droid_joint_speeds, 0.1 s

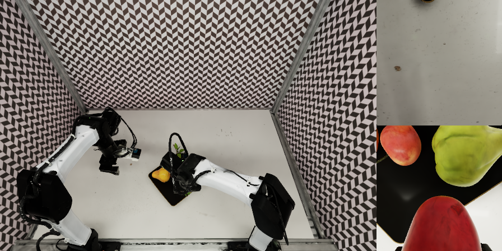R joints 54 96 73 -58 7 47, 214 -46 102, 20 4 -98, 9 -100 -3, 52. L joints -11 96 86 -79 5 83, 298 230 148, -2 -11 -99, -100 7 1, 91. Camera -112 -58 886, 64 0 -77, 0 -100 0

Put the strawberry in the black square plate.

[0.20, 0.63, 0.58, -0.12, 0.07, 0.57, 0.88, 0.00, 0.00, 0.00, 0.00, 0.00, 0.00, 0.00]
